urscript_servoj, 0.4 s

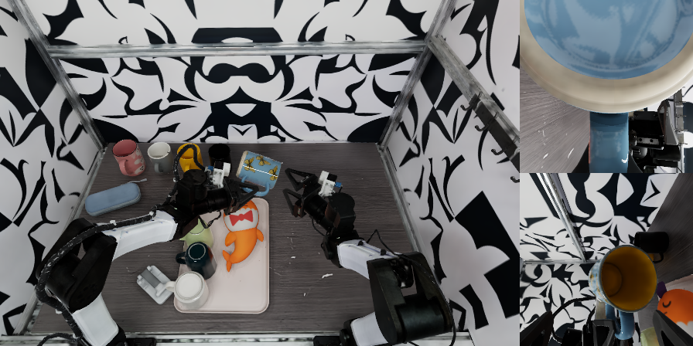R joints 11 85 31 53 -29 89, 387 -150 217, 77 64 0, 1 -1 -100, 93. L joints -34 103 60 30 31 -74, 374 -52 195, 40 -89 -21, -6 -26 96, 18. Camera -118 -64 897, 62 -1 -78, -1 -100 0
servoj([0.1839, 1.4767, 0.5384, 0.9269, -0.5109, 1.5511]) # right
rq_move(3) # right
servoj([-0.5859, 1.7913, 1.0413, 0.5213, 0.5337, -1.2853]) # left
rq_move(207) # left

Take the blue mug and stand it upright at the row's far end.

servoj([0.1875, 1.5853, 0.5306, 1.2348, -0.4808, 1.6101]) # right
rq_move(1) # right
servoj([-0.6326, 1.8099, 1.0289, 0.7465, 0.4166, -1.3909]) # left
rq_move(255) # left
